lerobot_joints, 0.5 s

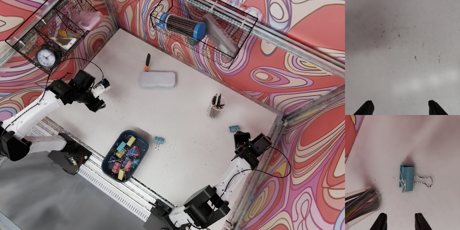R joints -17 113 87 -33 -22 38, 488 -387 104, 57 21 -80, -58 -59 -57, 29. L joints -3 75 61 -61 3 12, 265 279 137, 27 -8 -96, -26 -97 1, 56. Camera 156 -215 1037, 26 16 -95, 53 -85 0
{"right_j1.pos": -16.5, "right_j2.pos": 113.4, "right_j3.pos": 87.2, "right_j4.pos": -32.6, "right_j5.pos": -21.5, "right_j6.pos": 37.9, "right_grip.pos": 31, "left_j1.pos": -3.4, "left_j2.pos": 74.5, "left_j3.pos": 61.4, "left_j4.pos": -61.4, "left_j5.pos": 2.9, "left_j6.pos": 12.0, "left_grip.pos": 60}

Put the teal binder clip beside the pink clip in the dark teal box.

{"right_j1.pos": -17.6, "right_j2.pos": 116.3, "right_j3.pos": 91.0, "right_j4.pos": -36.3, "right_j5.pos": -24.0, "right_j6.pos": 35.7, "right_grip.pos": 32, "left_j1.pos": -3.4, "left_j2.pos": 74.5, "left_j3.pos": 61.4, "left_j4.pos": -61.4, "left_j5.pos": 2.9, "left_j6.pos": 12.0, "left_grip.pos": 60}
